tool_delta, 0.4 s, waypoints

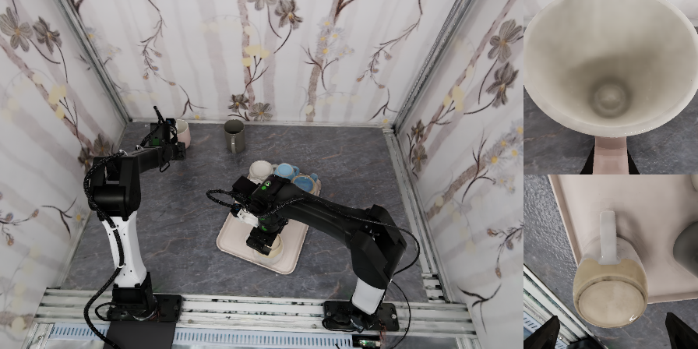R 19 795 325, 2 100 -1, 47 0 88, 92. L -329 875 717, 3 72 69, 100 0 -4, 14. Camera 921, 0 83 56, 100 0 0

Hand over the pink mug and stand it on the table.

R513500530500506501501 L514501498499506500526
